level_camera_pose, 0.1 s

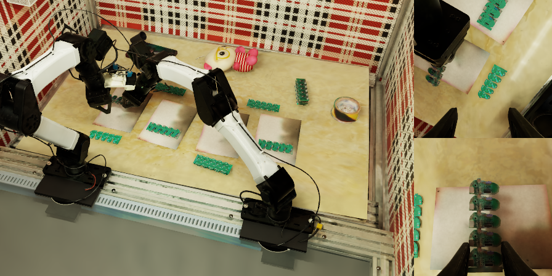R -266 1011 1107, -56 81 17, 30 0 95, 36. L -309 916 997, 14 98 16, 18 13 -97, 58. Camera 1068, 0 73 68, 100 0 0
R433753527444581517530500595036 L423729499514598516518513403058

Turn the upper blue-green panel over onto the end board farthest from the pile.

R434756525446583515529502596026 L420729496510599510512508401058
